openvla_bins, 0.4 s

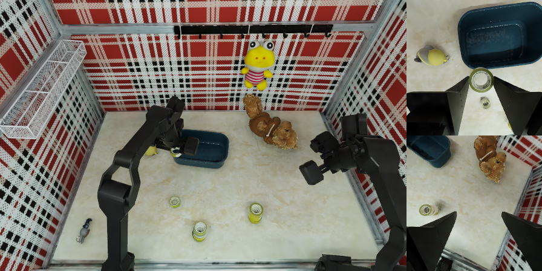R 362 93 765, -12 24 96, 88 -42 21, 86. L -107 56 916, 6 46 89, 96 20 -17, 41. Camera 877, -1 -64 -77

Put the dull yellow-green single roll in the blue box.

128 128 128 128 128 128 255 136 113 127 128 128 128 105
